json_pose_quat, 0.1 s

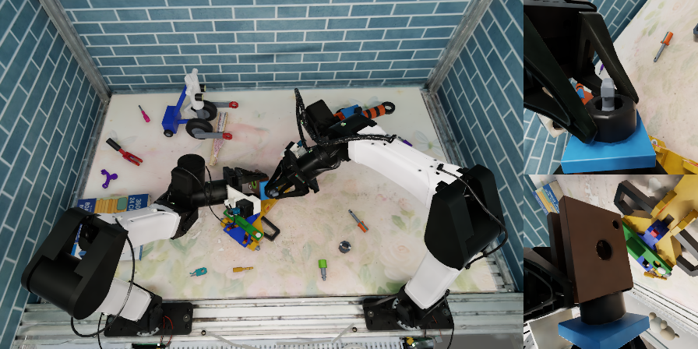R 250 4 172, -26 76 -60, -27 -65 -71, 32. L 276 31 148, 25 -94 -23, -61 3 -79, 48. Camera -100 31 833, 51 0 -86, -2 -100 -1
{"right": {"position": [0.250, 0.004, 0.172], "rotation": [0.410, -0.892, 0.070, 0.176], "gripper": 0.032}, "left": {"position": [0.276, 0.031, 0.148], "rotation": [0.114, 0.335, -0.709, 0.611], "gripper": 0.048}}

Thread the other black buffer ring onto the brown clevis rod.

{"right": {"position": [0.251, 0.004, 0.172], "gripper": 0.045}, "left": {"position": [0.274, 0.030, 0.148], "rotation": [0.116, 0.332, -0.709, 0.611], "gripper": 0.034}}
